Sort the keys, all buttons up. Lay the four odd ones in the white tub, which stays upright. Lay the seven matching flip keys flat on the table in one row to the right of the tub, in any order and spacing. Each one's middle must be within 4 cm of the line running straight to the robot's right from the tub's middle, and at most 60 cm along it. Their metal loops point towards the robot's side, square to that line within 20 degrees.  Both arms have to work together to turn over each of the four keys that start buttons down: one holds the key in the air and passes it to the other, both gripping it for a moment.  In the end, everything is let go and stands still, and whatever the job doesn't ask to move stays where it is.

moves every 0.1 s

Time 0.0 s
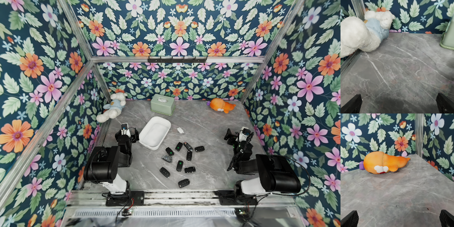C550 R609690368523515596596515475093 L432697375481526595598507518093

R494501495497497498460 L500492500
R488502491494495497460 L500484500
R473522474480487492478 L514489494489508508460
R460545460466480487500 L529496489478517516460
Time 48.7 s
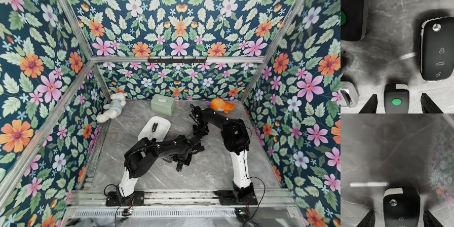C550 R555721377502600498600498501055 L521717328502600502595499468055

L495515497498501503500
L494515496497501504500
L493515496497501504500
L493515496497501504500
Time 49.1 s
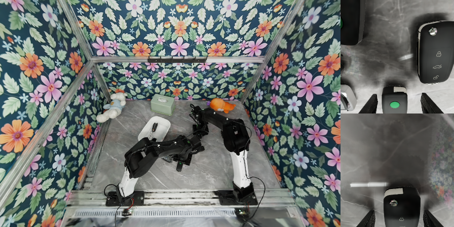C550 R555721377502600498600498501055 L522718328502600502595499468055

L493513496497501504500
L495509497498501503500
L498504499
hold
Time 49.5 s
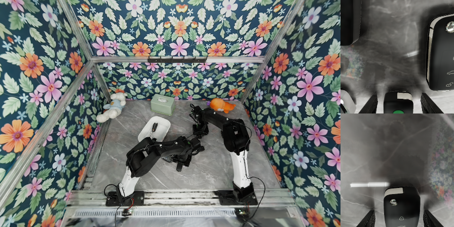C550 R555721377502600498600498501055 L520721327499600500594501467055

hold
hold
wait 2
L499500499500500500460
L499500499500500500460
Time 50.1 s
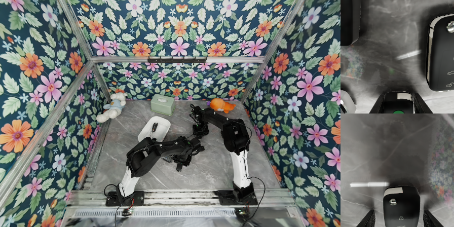C550 R555721376502600498600498501055 L520721327499600500594501467037

L499499499500500500479
L500499500500500500484
R500493500 L500492500500500500484
R500487500 L500485500500500500484
R495467501502502505500 L503465500499497494490
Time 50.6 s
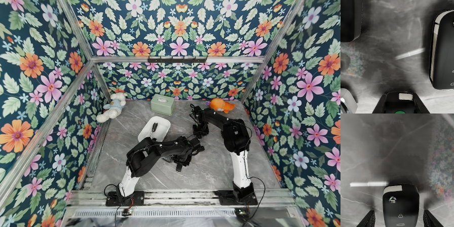C550 R555720376502600498600498501055 L520721327498600499594502467032

R489449503505504510500 L510444502499494487490
R480440502514509526500 L519431512500488468490
R473439498521513539500 L525424522502483452490
R474450487522513547500 L520431526503481444490
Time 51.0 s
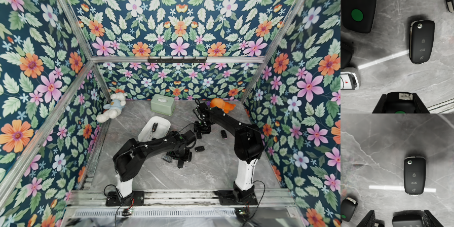C550 R551703371479597511598521495055 L520705329523597499595477478032

R474458488522511551500 L519441525504483441490
R471462490523506553500 L522443524507490439490
R470459489525502554500 L524436526511494436490
R469451485528494554500 L523425527518501434490
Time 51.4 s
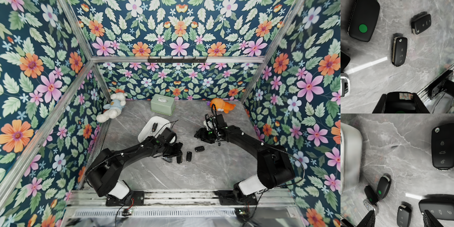C550 R547697359440575529577564493055 L518698333566575508575435492032

R470442482531488554500 L520416526524507433490
R472439477532480551500 L516415523530514438490
R474438470534474547500 L510415519535519442490
R477444465533468540500 L506424517536521451490
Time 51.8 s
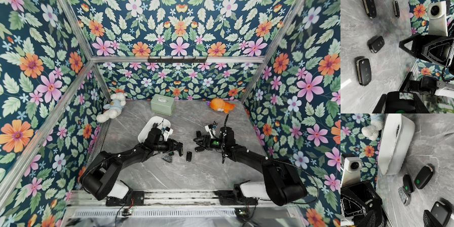C550 R540689348411533531539590517055 L519687341593534515536409479032

R480449460533464534500 L501437514534522460490
R478461465528466526500 L500450510529518471490
R476470469524469519500 L500458506524514479490
R476478479518478512500 L502461499519510486490
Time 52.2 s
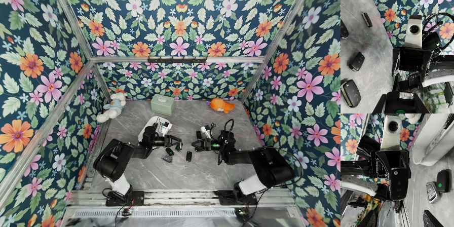C550 R534682341401507510511592537055 L518683346599511508513407465032

R477484487513487507500 L502465499516507489490
R486487498509494504500 L502470500513505492490
R493492505506498502500 L501474502511503494490
R497495508504501502500 L501477503510502495490
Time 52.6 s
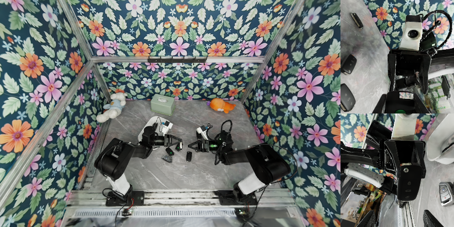C550 R529679336400502499501589545055 L519679345600505503506409459032

R498497507503501501500 L501478503509501495490
R498497507503501501500 L501480503509501495490
R498498507503500501500 L500485501506501496490
R498498506503500501500 L500491500504500498490
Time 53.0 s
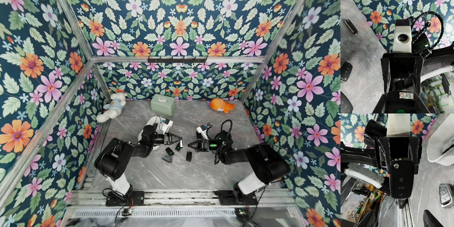C550 R529678337400502499501589546055 L520675346600501502502412453032

R499499504 L500495500
R500499502 L500498500
hold
hold
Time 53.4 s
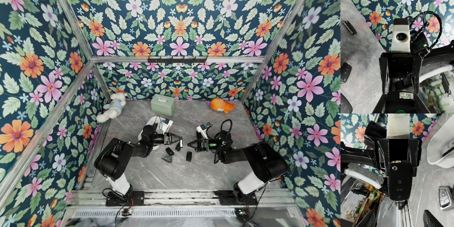C550 R528678337400501499500588548055 L519675346600501502502412452032

hold
hold
hold
hold
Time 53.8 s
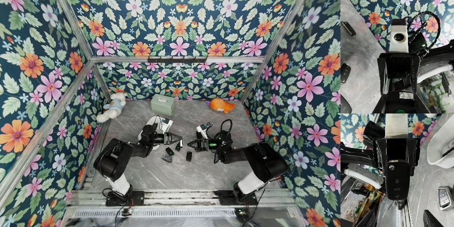C550 R528678338400501499500588548055 L519674346600501502502413451032

hold
hold
hold
hold
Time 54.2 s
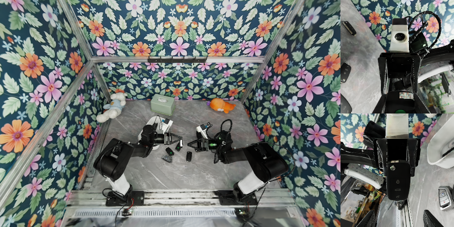C550 R528678338400501499500588548055 L519674346600501502502412452032

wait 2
R495500500
R489500500
R478500502500501500500
R469501504500502500500
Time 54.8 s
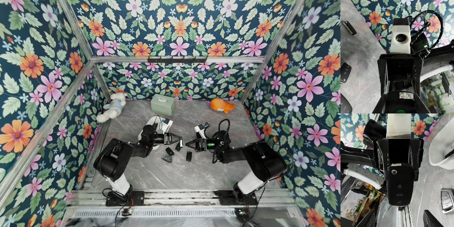C550 R524678337400501497499588548055 L519674346600501502502413452032

R471502503
R478502502499502499500
R489501502
R494501503
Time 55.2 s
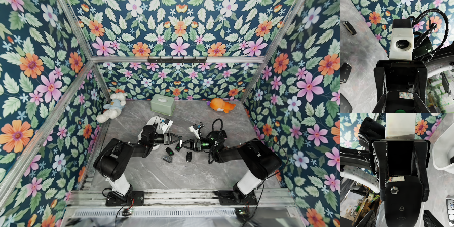C550 R518678337400501497499587549055 L519674346600501502502413452032

R497502502
R498503501
R498502500
R499502500
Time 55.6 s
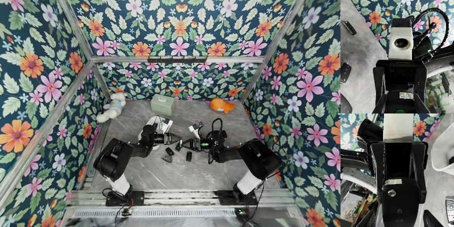C550 R517678338400501498500588548055 L519674346600501502502413452032

R499502500
hold
hold
hold
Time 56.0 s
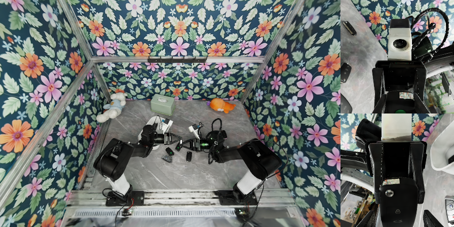C550 R517678338400502499501588548055 L519674346600501502502413452032

R500500500500500500460
R500500500500500500460
R500500500500500500478
R500500500500500500484
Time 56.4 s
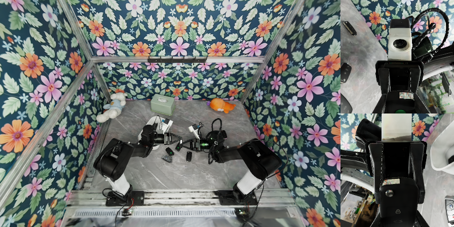C550 R517678338400502499501588548032 L519674346600501502502413452032

R500500500500500500484
R500500500500500500484
L500500500500501500524
L500500500500500500524
L500500499500501500518
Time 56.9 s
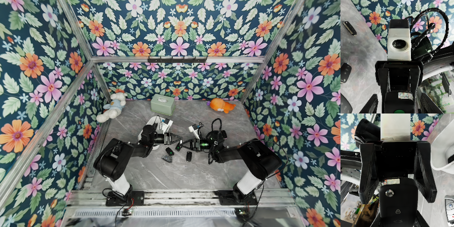C550 R517678338400502499501588547032 L519674346600501502502413452054

hold
R508499499 L491500500
R515499500 L484500500
R533512508495510494490 L475521505492489509500
R548525515490519488490 L471544506484479519500
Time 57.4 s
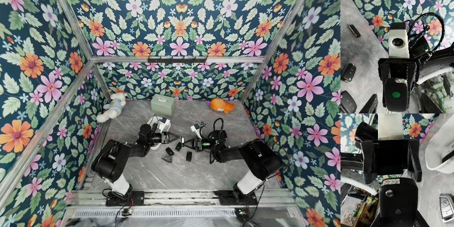C550 R522680340400505504506589545032 L515675347600504508507412453054

R560537519486530478490 L477564501480475536500
R564545522483537470490 L484577500479473549500
R567549522481536462490 L488576498482481559500
R571554519478534456490 L489571495486489564500
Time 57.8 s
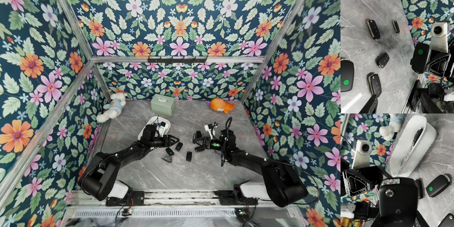C550 R538685348409525533536588532032 L513685348590536525542415468054

R573553520475527451490 L484564496491497566500
R574546518474521448490 L479562494492504567500
R575541515472511447490 L478563492493510567500
R575541510469505447490 L476557491494514566500
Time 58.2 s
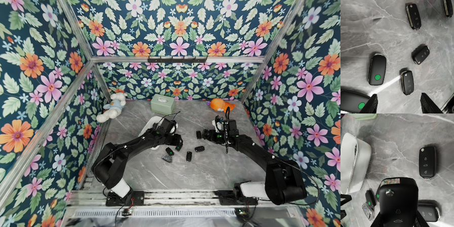C550 R560695362446573543580559500032 L517697352552582523584456467054

R574540506465497448490 L479546491496516557500
R572534503464491450490 L481537492496517550500
R565532508465487456490 L484529493496513537500
R560532512467485462490 L488523495497509526500
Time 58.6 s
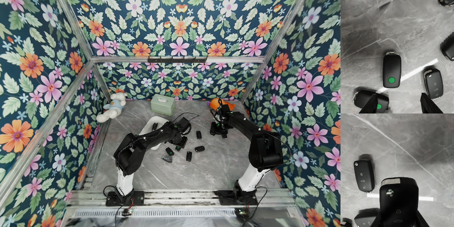C550 R577705374485598516599516496032 L519704353520596518588491453054

R542540505477490475490 L486518492496505518500
R526546498486495487490 L486513493496503512500
R515538483490498494490 L488511493496501509500
R509530483492500497490 L490511494496501508500
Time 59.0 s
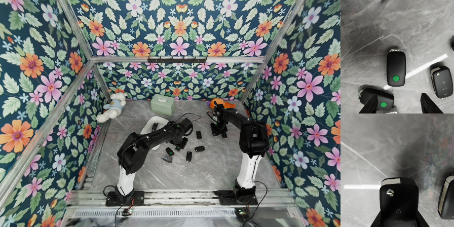C550 R584717377499600503600501502032 L518706352513598517587497450054

R507520486494501499490 L491511494497500507500
R506513488495502499490 L492511495497500506500
R506508489495502499490 L493510494497500505500
R505507489495502499490 L495508495497500504500
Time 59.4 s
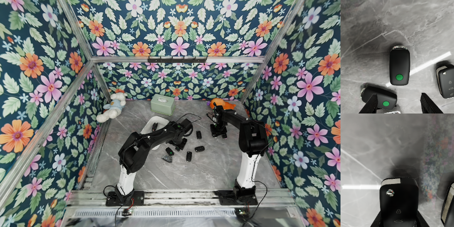C550 R584719377500600503600500503032 L516708351509598515587500450054

R505507488495502500490 L497504496
R505507488495502500490 L499502498
R505506488495502500490
R504504490496502500490
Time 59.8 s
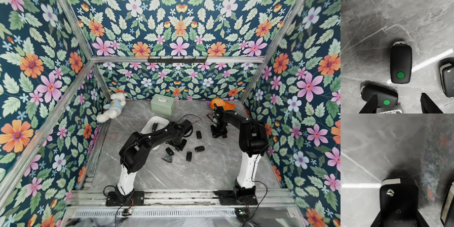C550 R585720375500600501600500502032 L515709350507599513586501450054

R501502493497501500519
R500501495498500500519
R499500497499500500515
hold
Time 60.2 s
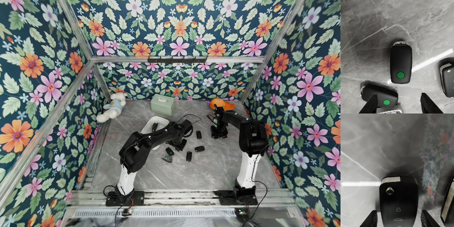C550 R586721374500600499600500501050 L515709350507599513586501450054

L501499501
hold
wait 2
L503506502501501499500
L505513503501502499500
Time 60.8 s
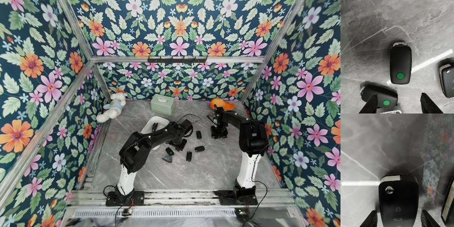C550 R586721374501600498600499501050 L515708351507599514586501450054

L507524506501503499500
L507535506501503499500
L503536503500502500500
L499532499499502501500
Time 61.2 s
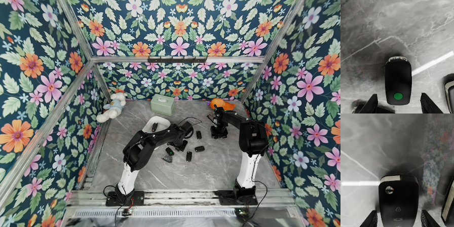C550 R586721374501600498600499501050 L518717353508599515586500448054

L499519499
L499511499
L498507498
L496507496
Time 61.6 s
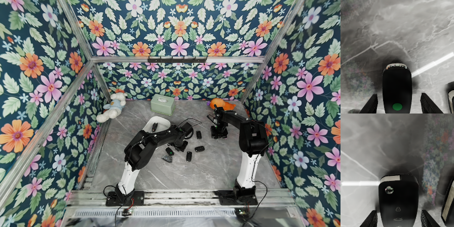C550 R586721374501600498600499501050 L519719354509598516585500448054

L495508496
L496507496
L497504498
L499502499
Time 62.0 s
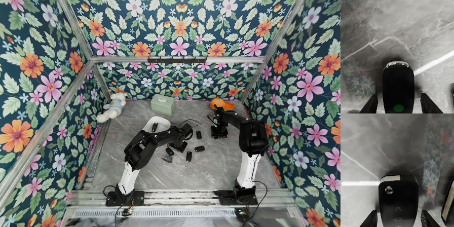C550 R586721374501600498600499501050 L518720353509599515585501447054

hold
hold
hold
hold
R500492501 L500500499499500500461
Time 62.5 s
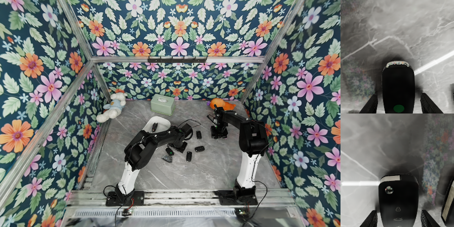C550 R586721374501600498600499501050 L518720353508599515585501447046

R500486501 L500500499499500500461
R496466500502505503500 L500500499499500500479
R491446502505509505500 L500499500500500500484
R477435501516520515509 L500492500500500501484
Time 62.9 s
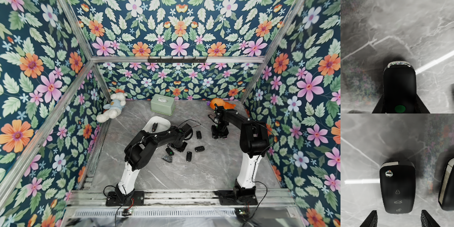C550 R585717372500600496600500498050 L517720353508599515585501447032

R464433498525530525509 L500485500500500501484
R455443485525535534505 L505464500501505494490
R449453482523535539500 L512444502503511486490
R445458483520531545500 L518431503511522472490
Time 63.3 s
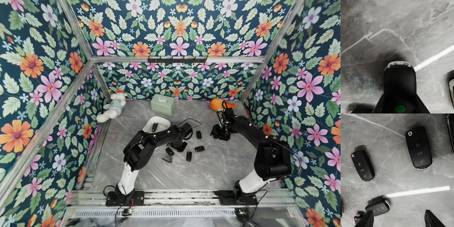C550 R575700362476594523589531467058 L518716351512599512581497442032

R443456484518528549500 L521422507520530460490
R442449483515523553500 L516431505528534457490
R440443481513518556500 L516441504532536457490
R439439478508510558500 L519448503538537460490
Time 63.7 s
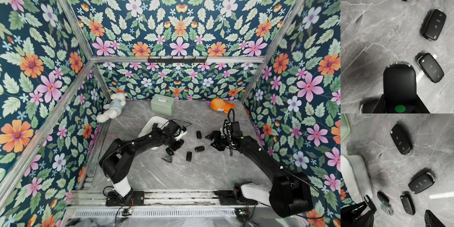C550 R560691350445572542555569453058 L516703349549585519559484421032

R439436473505502560500 L520446503543538462490
R441435470501493557500 L520441503549537463490
R443435466499486555500 L518436503553536464490
R445442472498483545500 L516435501556534467490
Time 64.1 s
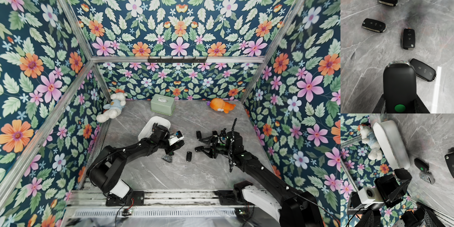C550 R546682340418541540518584449058 L517699347574563523532497405032

R448451477499482536500 L514435499559533469490
R458464489502487522500 L512435496561531471490
R468476497504492512500 L509437494563530473490
R482480502506497507500 L506444492562528476490
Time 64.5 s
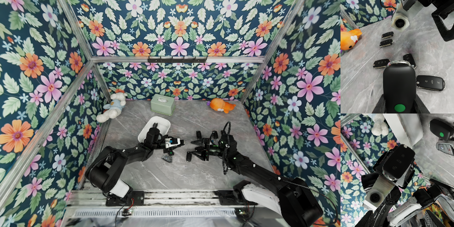C550 R531678334406523524505581442058 L518689346593530521507542409032

R491481505508499506500 L504452491560526479490
R496480507509501505500 L502459490553522483490
R497481506509501505500 L501463491547519485490
R497483505508501504500 L500470492536514489490
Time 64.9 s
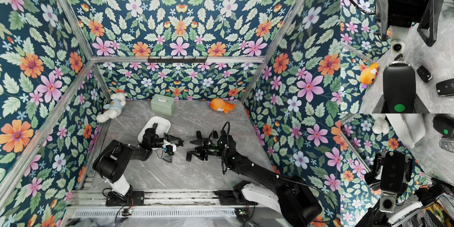C550 R530677334405522524504582442058 L519683345599512511499572431032

R497484505508500503500 L499477495526510492490
R497486504507500503500 L499481496517506494490
R497489503505500502500 L500483498512504495490
R498491502504500501500 L500485499509502496490
